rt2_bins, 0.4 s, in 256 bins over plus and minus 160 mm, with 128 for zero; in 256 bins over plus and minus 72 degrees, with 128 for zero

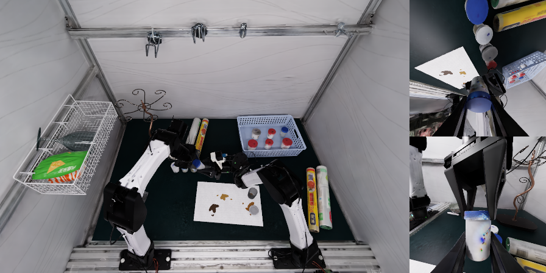R 343 87 140, -6 99 10, 100 6 5, 33. L 341 107 181, 9 -48 -87, 89 -35 28, 39. Camera -83 62 905, 62 0 -78, -1 -100 -1

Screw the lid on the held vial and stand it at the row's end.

0 129 128 128 128 128 128 199 128 127 128 139 104 77 162
